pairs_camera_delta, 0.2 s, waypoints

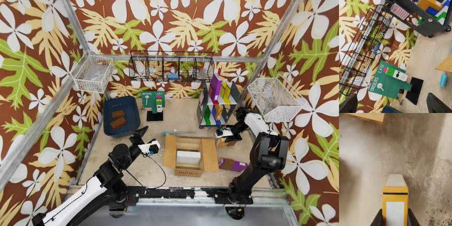R 356 168 878, -28 64 72, -14 -77 63, 25. L -98 106 690, 54 -59 60, 38 81 44, 81. Camera 880, 1 -63 -77

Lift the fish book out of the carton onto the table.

R: position x=-4 y=+5 z=+4 rotation rx=+0.1 ry=-1.5 rz=+0.4 grip=-25 | L: position x=+0 y=+0 z=+0 grip=+1
